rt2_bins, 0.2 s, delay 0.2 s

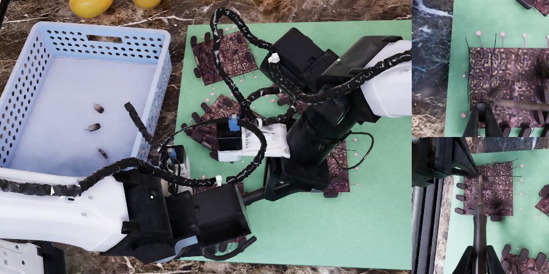R 162 6 76, -25 46 -85, 97 9 -24, 15. L 114 130 21, 35 1 -94, 9 -100 3, 9. Camera -121 -3 736, 48 14 -87, 7 -99 -12

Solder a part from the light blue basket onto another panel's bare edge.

0 128 127 131 128 128 128 255 129 125 130 127 127 129 182
